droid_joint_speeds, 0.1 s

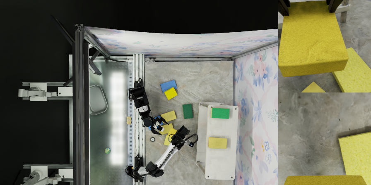R joints 50 119 110 -76 19 74, 310 -19 141, 29 -14 -95, -44 -90 0, 56. L joints -73 82 9 56 -38 -9, 191 38 107, 81 -53 -24, -55 -83 -2, 92. Camera 5 357 2005, 0 -2 -100, 100 0 0

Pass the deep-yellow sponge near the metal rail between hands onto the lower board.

[0.00, 0.00, 0.00, 0.00, 0.00, 0.00, 0.83, 0.23, 0.37, 0.34, 0.15, -0.01, 0.04, 0.00]
